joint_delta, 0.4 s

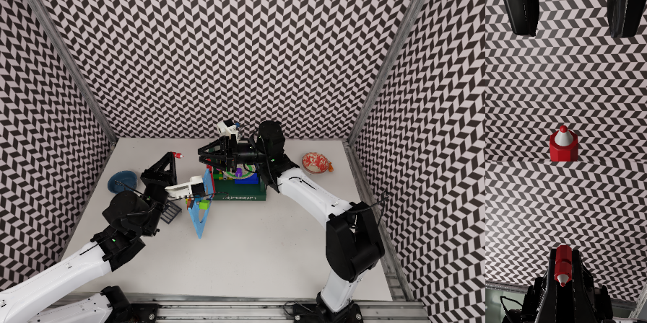R joints 29 100 80 26 -66 87, 325 53 370, -9 99 4, 14 5 -99, 35. L joints -44 56 41 26 -33 100, 310 139 374, 97 -18 15, 16 4 -99, 12. Camera -109 -52 870, 64 0 -77, 0 -100 0

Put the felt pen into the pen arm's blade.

R529522551436532472495 L500500500500500500488
